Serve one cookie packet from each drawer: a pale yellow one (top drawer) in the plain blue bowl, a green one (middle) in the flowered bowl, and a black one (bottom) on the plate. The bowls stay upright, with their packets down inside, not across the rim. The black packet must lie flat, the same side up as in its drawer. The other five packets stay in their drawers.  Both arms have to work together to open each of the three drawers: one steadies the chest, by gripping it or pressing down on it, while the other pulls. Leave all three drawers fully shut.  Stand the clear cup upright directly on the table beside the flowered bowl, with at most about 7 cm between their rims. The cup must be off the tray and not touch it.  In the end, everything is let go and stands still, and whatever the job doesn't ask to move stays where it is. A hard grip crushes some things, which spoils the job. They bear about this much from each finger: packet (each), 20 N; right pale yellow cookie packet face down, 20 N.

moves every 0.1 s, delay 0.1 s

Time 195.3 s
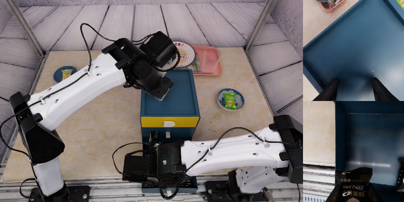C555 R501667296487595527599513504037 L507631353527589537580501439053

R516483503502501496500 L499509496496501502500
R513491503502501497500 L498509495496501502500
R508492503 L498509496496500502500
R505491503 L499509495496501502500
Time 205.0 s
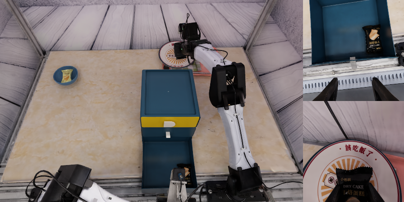C555 R539671450489566574599498517037 L515663275502584555600503492053

R491519503500495502500 L501497502505498497500
R492516503500496502500 L500494503504498497500
R494510502501497501500 L500491504504499497500
R496502501 L500489505504499497500
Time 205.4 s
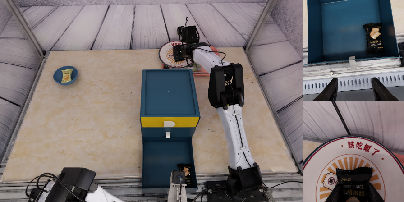C555 R538676451486567573598499520037 L515666274501583556600503494053

R498499500 L500488505504499497500
L500487504503499497500
L500487504503499498500
L499488504503500498500
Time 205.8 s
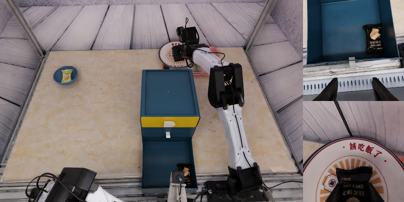C555 R537676451484565574598500521037 L516666275502583556600502494053

R500499498 L499489503
R500499498 L499490501
R500499498 L499491500
R500499498 L500492500
